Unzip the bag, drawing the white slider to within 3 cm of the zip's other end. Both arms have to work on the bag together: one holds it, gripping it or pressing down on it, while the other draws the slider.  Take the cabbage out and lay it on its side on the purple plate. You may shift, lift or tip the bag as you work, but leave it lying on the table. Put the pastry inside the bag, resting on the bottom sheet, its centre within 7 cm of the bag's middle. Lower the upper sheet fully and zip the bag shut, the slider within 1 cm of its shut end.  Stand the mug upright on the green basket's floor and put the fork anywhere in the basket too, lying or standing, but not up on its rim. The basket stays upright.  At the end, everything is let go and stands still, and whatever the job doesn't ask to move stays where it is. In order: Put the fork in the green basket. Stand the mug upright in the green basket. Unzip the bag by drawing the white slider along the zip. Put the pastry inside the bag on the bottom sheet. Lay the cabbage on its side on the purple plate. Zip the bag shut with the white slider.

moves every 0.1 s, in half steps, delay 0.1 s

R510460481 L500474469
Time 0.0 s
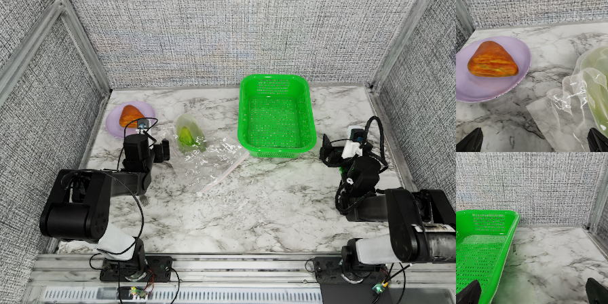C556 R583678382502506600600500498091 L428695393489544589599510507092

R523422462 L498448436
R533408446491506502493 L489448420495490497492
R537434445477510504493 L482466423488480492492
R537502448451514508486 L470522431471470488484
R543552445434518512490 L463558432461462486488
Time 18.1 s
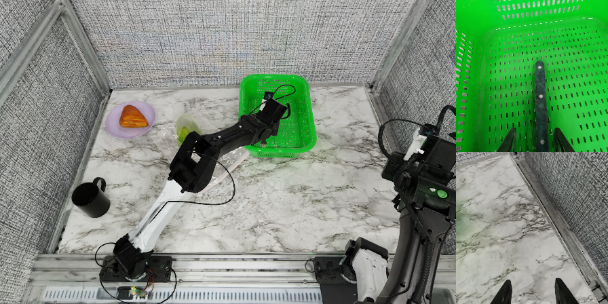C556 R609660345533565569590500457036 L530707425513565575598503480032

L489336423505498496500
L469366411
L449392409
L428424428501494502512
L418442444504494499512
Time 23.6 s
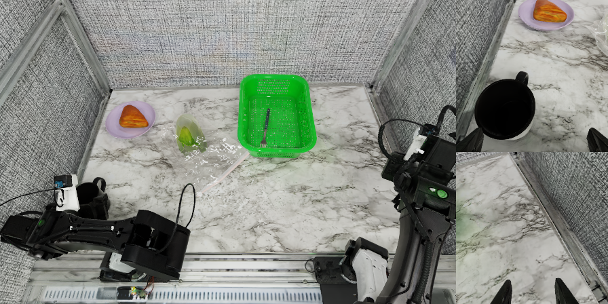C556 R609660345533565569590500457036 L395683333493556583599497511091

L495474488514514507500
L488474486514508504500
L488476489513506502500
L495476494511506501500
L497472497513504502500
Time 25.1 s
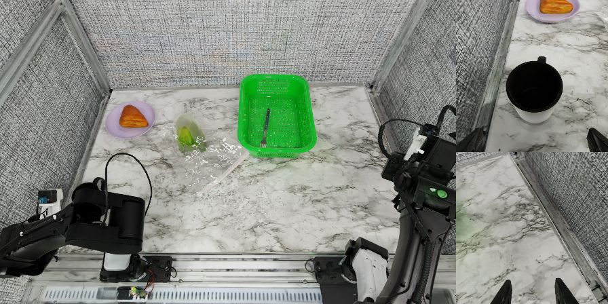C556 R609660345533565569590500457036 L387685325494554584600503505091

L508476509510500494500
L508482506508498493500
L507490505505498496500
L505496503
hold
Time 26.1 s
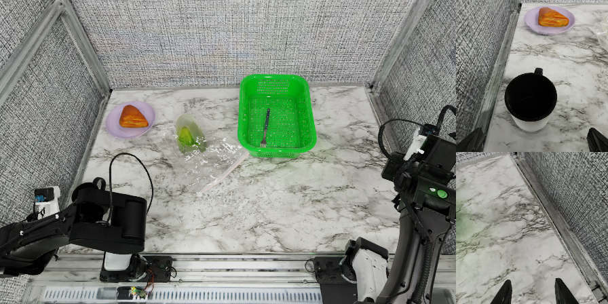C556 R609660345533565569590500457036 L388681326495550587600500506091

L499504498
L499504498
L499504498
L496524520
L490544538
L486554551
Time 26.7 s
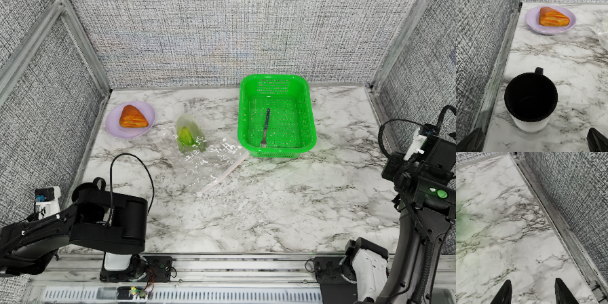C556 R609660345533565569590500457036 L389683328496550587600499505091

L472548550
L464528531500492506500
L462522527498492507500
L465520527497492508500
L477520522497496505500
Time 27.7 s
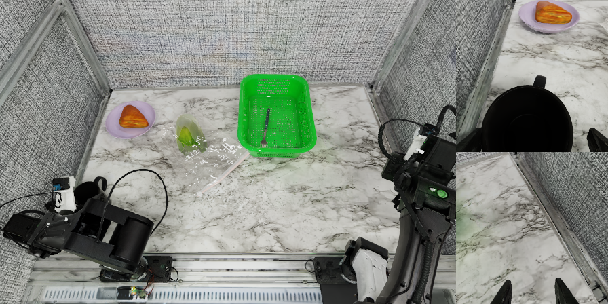C556 R609660345533565569590500457036 L388694341498549587600497504091

L484516511497494505500
L483516514497496505500
L483516514497496505500
L484514511497496505500
L482508507498496507500
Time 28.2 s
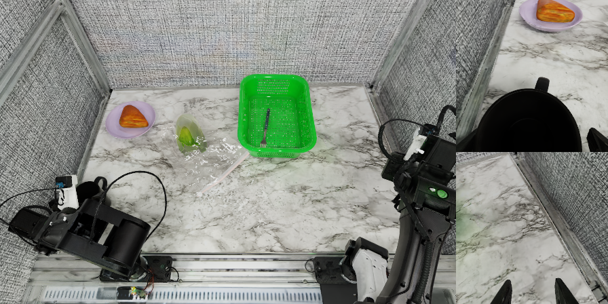C556 R609660345533565569590500457036 L388696343498549587600496505091

L484506503497496508500
L484504503497498508500
L487504500497498505500
L487504500497498505500
L490504501497498505500
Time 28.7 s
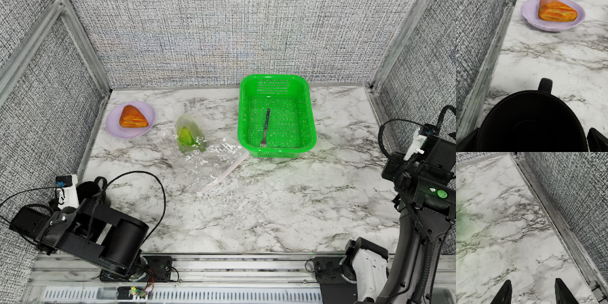C556 R609660345533565569590500457036 L387697344497550587600497505092

L491500502
L496500501500500503493
L497500500501500502493
L499500498500500500486
L499500498500500500486
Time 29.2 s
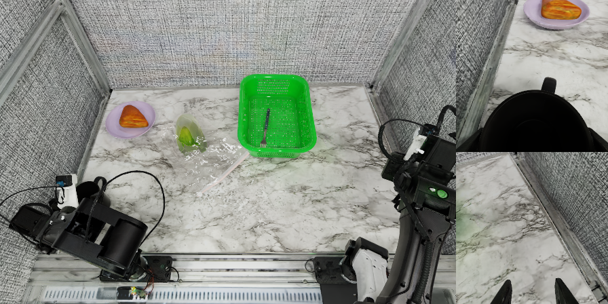C556 R609660345533565569590500457036 L386697344495550586600499506082

L500500500500500500486
L500500500500500500493
L500500500500500500493
L500500500500500500493
hold
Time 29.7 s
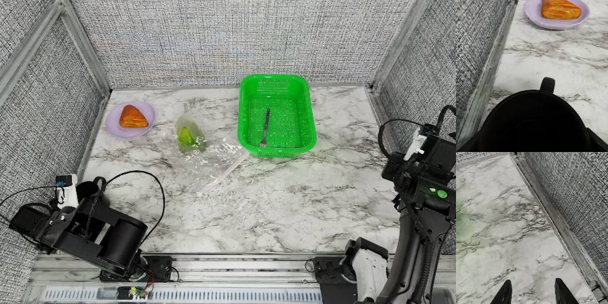C556 R609660345533565569590500457036 L386697344495550586600499506082

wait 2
L500460500
L500422500
L500384500
L498356504507502505490
L511362516507506502490
L529380525506508498490
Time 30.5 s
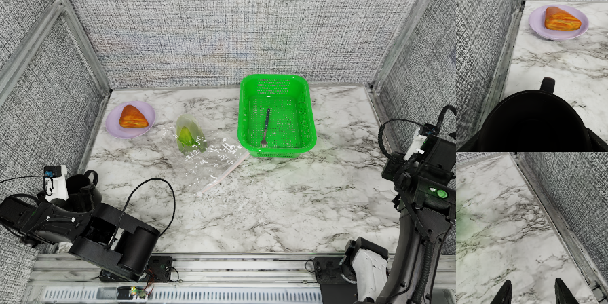C556 R609660345533565569590500457036 L384683344493552585600502508082

L549410545505510493490
L559428557505510493490
L552440558506508498490
L543442563507506499490
L534440568510504505490
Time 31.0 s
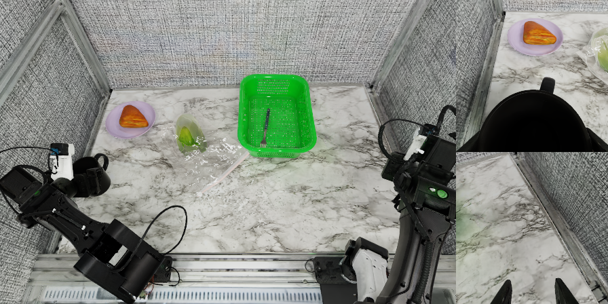C556 R609660345533565569590500457036 L395673352504555583600496498082

L534434579513504510490
L518432567518502511490
L514430569519500513490
L515428576520500512490
L529426589520504512490
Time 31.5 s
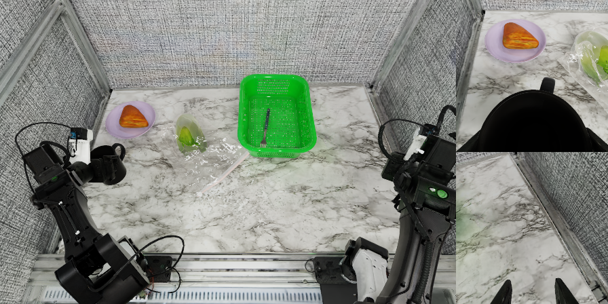C556 R609660345533565569590500457036 L405673362510558581599494492082

L521424577523504512490
L517422578525502510490
L521418582526502512490
L531416595526504512490
L525416581528504511490
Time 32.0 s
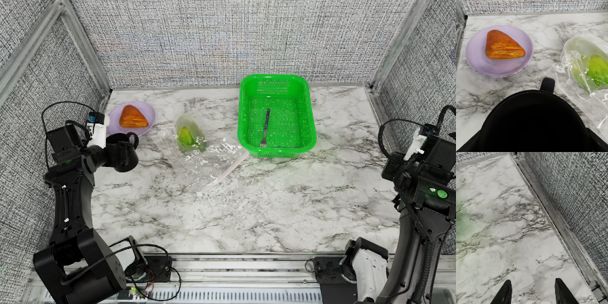C556 R609660345533565569590500457036 L414672374515561578599494486082

L525416581528502508490
L531414582529504507490
L542412593529506507490
L534414576529506507490
L537414574531504505490
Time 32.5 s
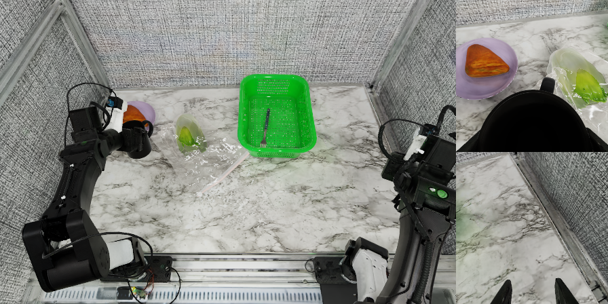C556 R609660345533565569590500457036 L423670385520562576598495478082

L542414574529502504490
L555414582529504504490
L543416569531504502490
L542414564531502502490
L550414562530502501490
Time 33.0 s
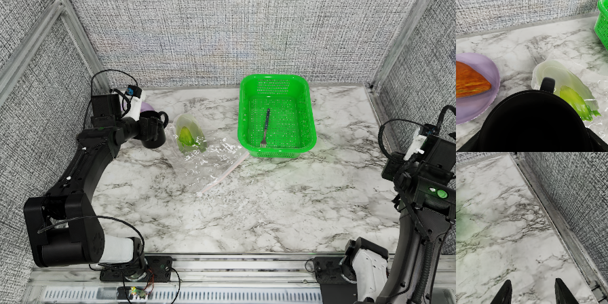C556 R609660345533565569590500457036 L435670393524562575596496473082

L565412573530504501490
L583416569531508500490
L582418564531506497490
L580418560531504497490
L554414554530500495490
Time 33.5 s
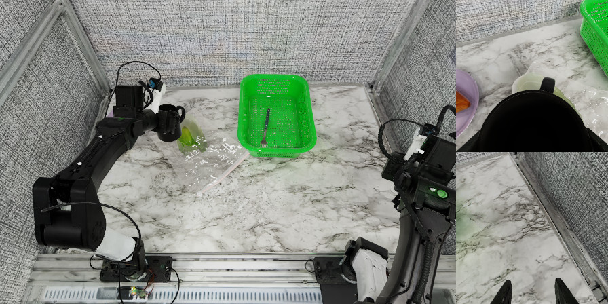C556 R609660345533565569590500457036 L450670400529563572594497465082

L557412551532498494490
L564412548532498494490
L578416549532500494490
L570418545530502492490
L569418544530500492490
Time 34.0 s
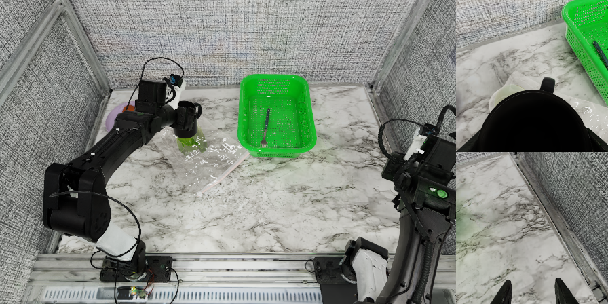C556 R609660345533565569590500457036 L465669402532563571592498460082

L572416544530500492490
L583414548532500491490
L573414543531500490490
L576416540529500488490
L578416542529500488490
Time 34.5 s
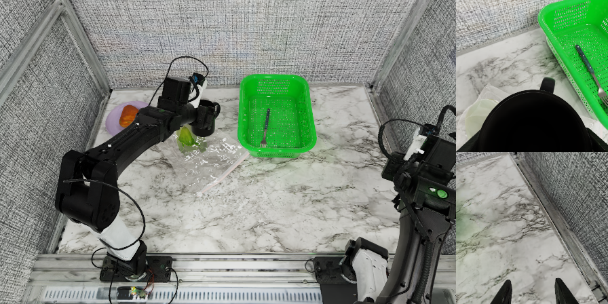C556 R609660345533565569590500457036 L478670404534563570590500456082

L589414545529500488490
L575416541528500487490
L578418539527500485490
L578420539525498486490
L590420541525500486490
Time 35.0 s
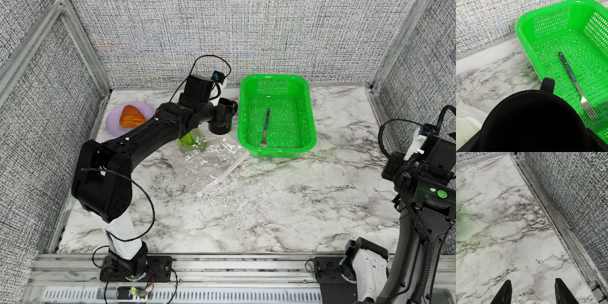C556 R609660345533565569590500457036 L493669407537562570588501453082

L575422536525500486490
L577426529522500486490
L579428530521500487490
L589426537521500487490
L576428530521500487490
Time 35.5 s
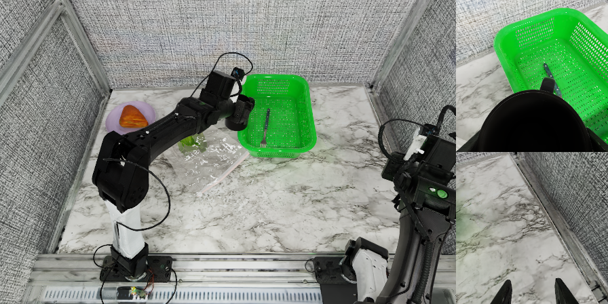C556 R609660345533565569590500457036 L507669409540560569586501449082

L576434524520500486490
L578440523518500487490
L588440530518500487490
L570438524518498487490
L569442520518500487490
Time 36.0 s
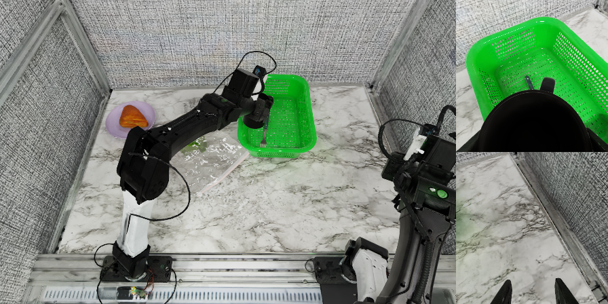C556 R609660345533565569590500457036 L523670411543560568584502445082

L569444520518498487490
L577442526518498484490
L564442522518498484490
L556444516517500486490
L547440518517498486490
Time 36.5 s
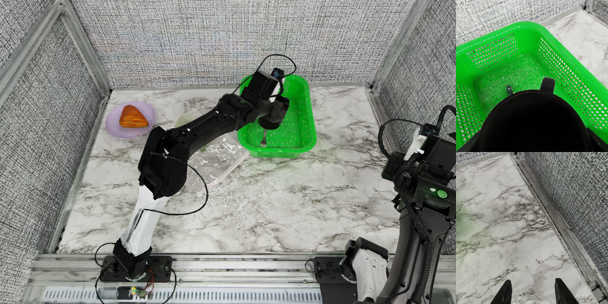C556 R609660345533565569590500457036 L536674411546560565581502442082

L548434522518498484490
L544432520518496484490
L540434516517496486490
L534436515517496486490
L531436515517496486490
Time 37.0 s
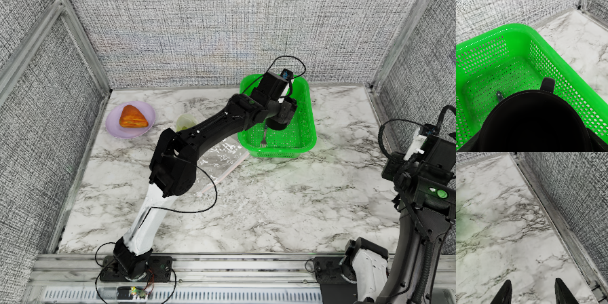C556 R609660345533565569590500457036 L542674412547560565580502441082

L527436516517496486490
L528436518517496486490
L527434516517496486490
L524432516517496486490
L517432514515496484490
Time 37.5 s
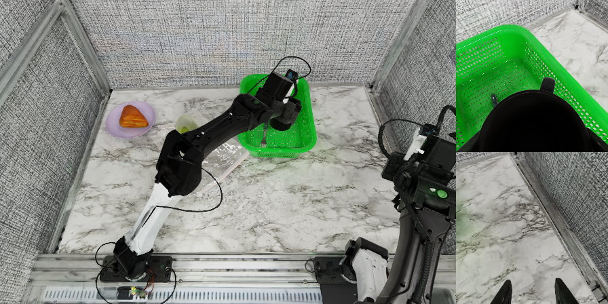C556 R609660345533565569590500457036 L545675413547560565580502440082

L515430514517496483490
L513430515517496483490
L513430515518496484490
L513432515518496484490
L512436514517496486490
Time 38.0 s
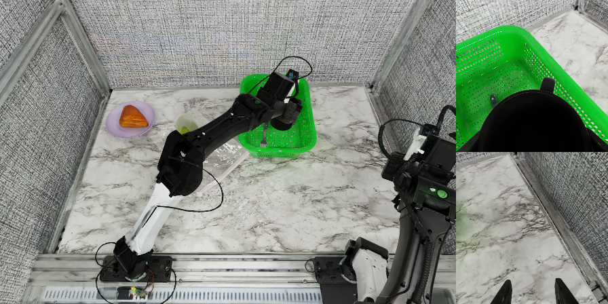C556 R609660345533565569590500457036 L546674413547559565580502441082

L511448509512498487490
L507462505508500491490
L501476502505500496490
L499484498
L497488497
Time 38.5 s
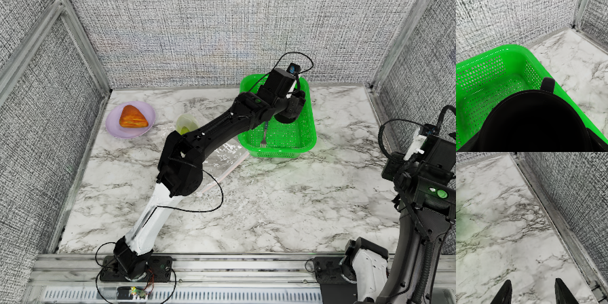C556 R609660345533565569590500457036 L547669415549553570581501442082

L497490497
L497490497
L497490497
L497490497
L497492497
L497492497
L499492498
L499496498
hold
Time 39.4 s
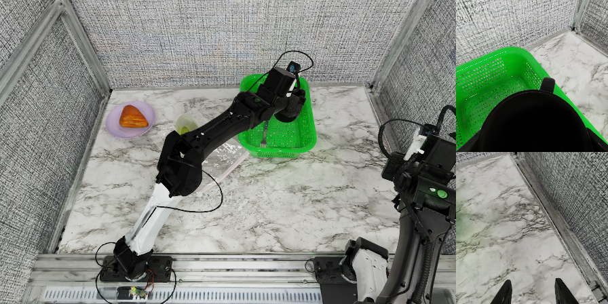C556 R609660345533565569590500457036 L547667415549552570581501442082

L499504498
L499504498
L499504498
hold
hold
hold
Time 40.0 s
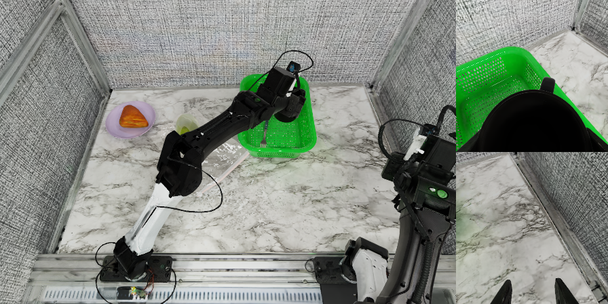C556 R609660345533565569590500457036 L547667415549552570581501442082

hold
L501530502
L503560503
L501572504
L504590507
L506594510
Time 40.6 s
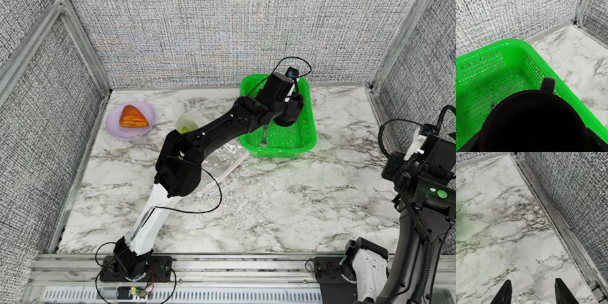C556 R609660345533565569590500457036 L546675414548554569581502442082

L509578513503500495490
L509576513503500495490
L510576515503500495490
L509584513
L505594512
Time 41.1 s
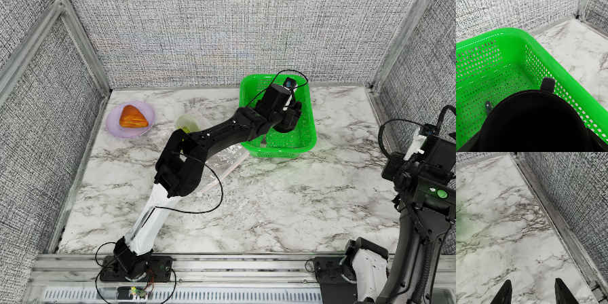C556 R609660345533565569590500457036 L547682415550551570581501442082

L502590509
L501598507495500504490
L501604507494500505490
L501608504492500507490
L500606506492500507490
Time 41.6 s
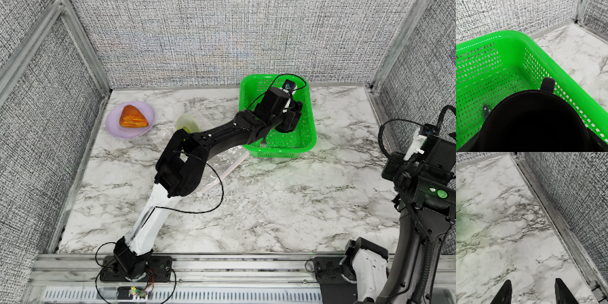C556 R609660345533565569590500457036 L548684415551548571581500442082

L498606504492500507490
L498604504492500507490
L497606503492500507490
L497604503492500507490
L497600503492500507490
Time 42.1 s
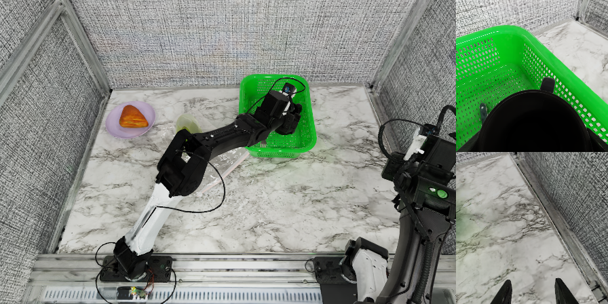C556 R609660345533565569590500457036 L548687416551548571581500442082

L497594503492500507490
L497590503492500507490
L497588503492500507490
L496590501491500508490
L496584498491500508514
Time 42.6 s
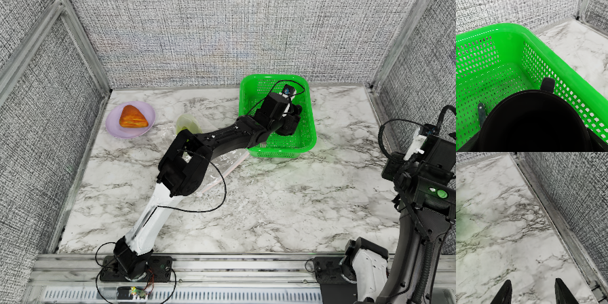C556 R609660345533565569590500457036 L548689416551548572581500442082

L496564495492500507511
L499530496495502504509
L495524494494502505500
L491534492492502509500
L491534489491500511500
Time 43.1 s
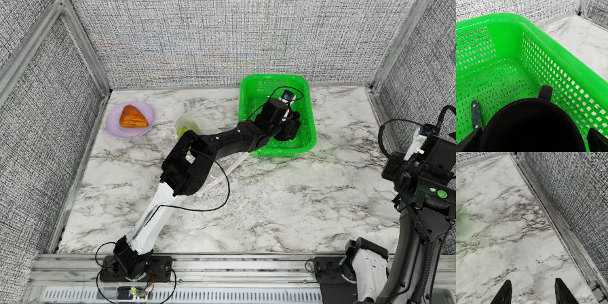C556 R609660345533565569590500457036 L549694417552547572581500442091

L492534491491500511500
L491532492492500509500
L493524495492500507500
L496516495
L499510498
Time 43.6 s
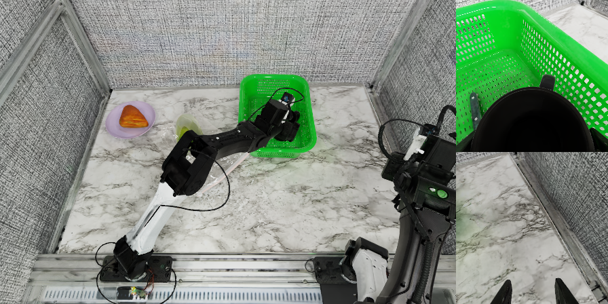C556 R609660345533565569590500457036 L548698416550551570581501442091

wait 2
L501492502
L503492503
L501492502
L501492502
L503492503
L501492502
L501492502
L495466491
L487442482
L480418470
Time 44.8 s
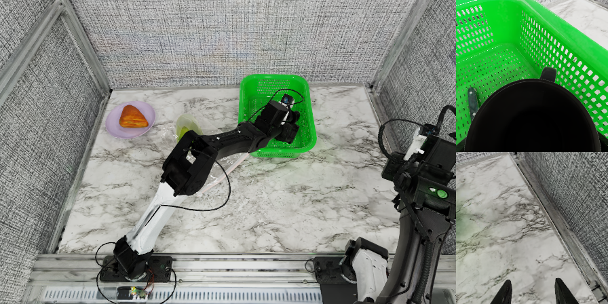C556 R609660345533565569590500457036 L547700415549553569581501442091

L472390461
L477390470506500495500
L474390464506500495500
L468408454
L462422443
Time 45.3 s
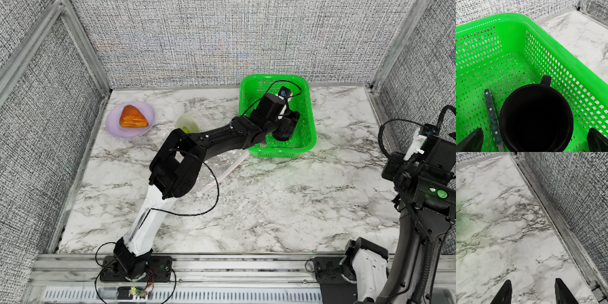C556 R609660345533565569590500457036 L543686411550552570581501442091

L453420442
L445414445500498500500
L445424455
R470502502498490501500 L437442467496496501493
R439506505497480500500 L427462476493494504493
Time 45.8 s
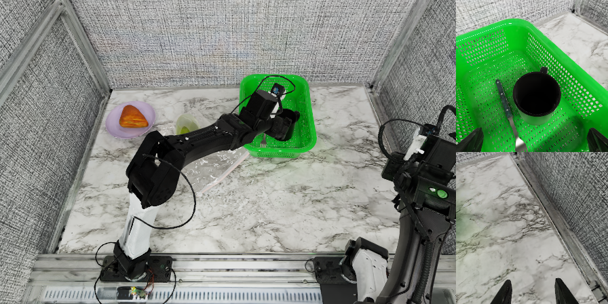C556 R609660345533565569590500457036 L534673401550553569581501441089

R413508506496472501500 L418480478488494508488
R409514501494472502500 L403490488485494510486
R416520498491478502500 L398494492484494509486
R421524497491480502500 L397498493484496509487
R422524498490482501500 L397502491484498511486
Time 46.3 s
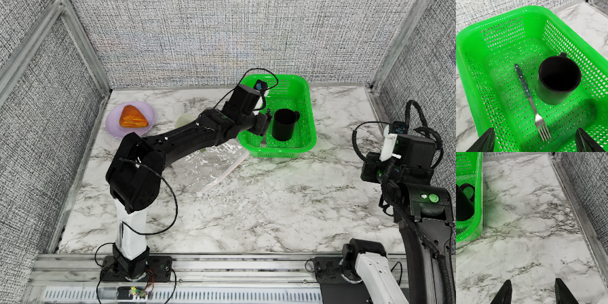C556 R589660348514565575598499482036 L518674401543561566584500446066

R426524497490482501500 L402502490484498511486
R428524499492484499500 L403502485484500511487
R428524501492484499500 L403502485484500511486
R426522503492482499500 L402504484484500511486
R426520506493484498500 L403504483484500511487
